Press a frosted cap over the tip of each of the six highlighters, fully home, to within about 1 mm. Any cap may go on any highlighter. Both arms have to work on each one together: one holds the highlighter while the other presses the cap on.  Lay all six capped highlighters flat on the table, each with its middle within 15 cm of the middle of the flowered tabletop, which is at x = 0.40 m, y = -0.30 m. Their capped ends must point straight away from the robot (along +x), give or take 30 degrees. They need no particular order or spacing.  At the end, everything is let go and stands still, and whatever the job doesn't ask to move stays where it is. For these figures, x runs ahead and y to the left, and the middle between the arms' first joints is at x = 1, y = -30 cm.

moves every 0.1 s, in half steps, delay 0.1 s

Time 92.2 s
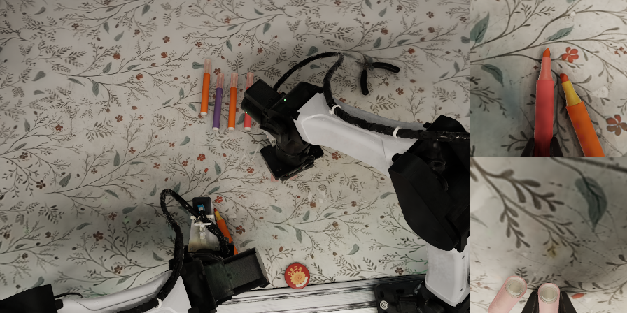C573 R527713307507599489588499548014 L487711272496585552600500507014

R490446497500498500487 L508450501500500500486
R492432499502500502488 L507434507500504498487
R492424505505504507490 L511424513501506492490
R489432511514520519490 L507428537497526486490
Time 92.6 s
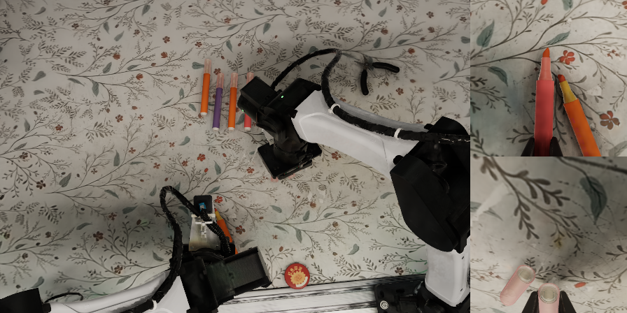C573 R525710307508599488588499548014 L488707272496585552600501506014

R482434523523534530490 L503434560494544481490
R471438538534552551490 L502432591492568473490
R461444553539564564490 L513434600493590467490
R452444570539576584490 L525438599495604463490
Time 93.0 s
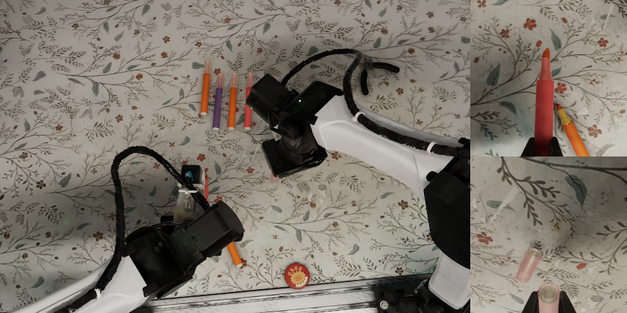C573 R525704307494600496594507533014 L484698283512587547599490493014

R436436587542584598490 L544430594498612458490
R423426598540582614490 L565424584506600458490
R412412605539580626490 L566428568509582463490
R410400609535570632490 L557448533510558473490
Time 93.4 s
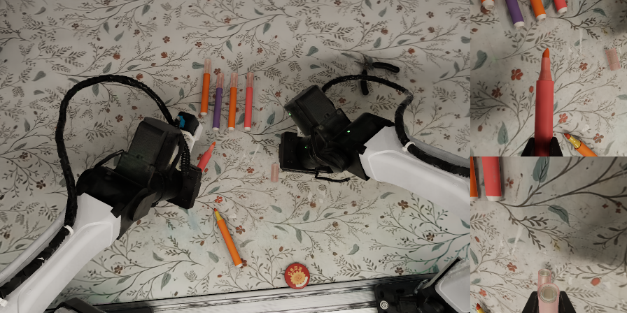C573 R523703312462591518592539497014 L483692299539587530588474459014

R412386609534560636490 L543460516508538481490
R415374601533544629490 L527468510507520487490
R422374590532534621490 L519468514507512489490
R430386560529522599490 L515468517509506491490
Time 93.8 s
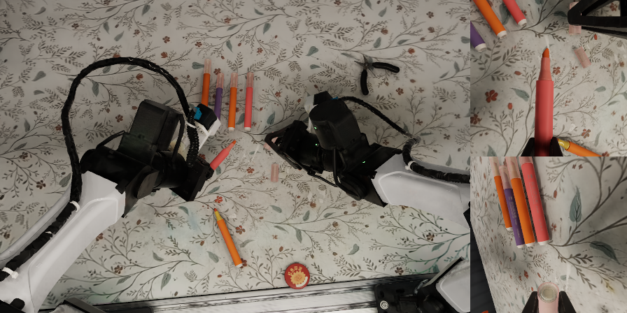C573 R516701321433562540558578476014 L488691300550584521577469444014

R439388535527516579490 L514468519509504491490
R448386522529508557490 L512470521509502491490
R455396512529504541490 L512470521509502491490
R471418511526504528490 L510474519509502493490
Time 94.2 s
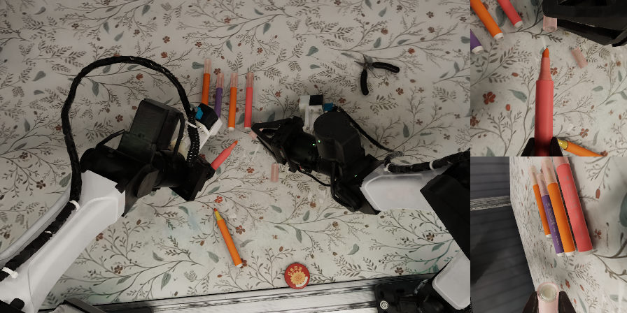C573 R509696324422540548531592474014 L489690300551583521575468442014

R485436515520506520490 L507482513507502495490
R492446517519506516490 L505490508504502496490
R494452518517506514490 L503494506
R493452515519504512490 L501494506
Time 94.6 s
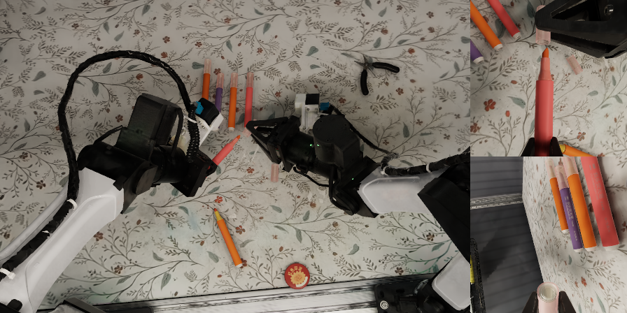C573 R507693324420535549526594476014 L490687301553582522574468441014

R493454513519504512490 L502496504
R493458511517502510490
R495464510513502509490
R497474506509500507490
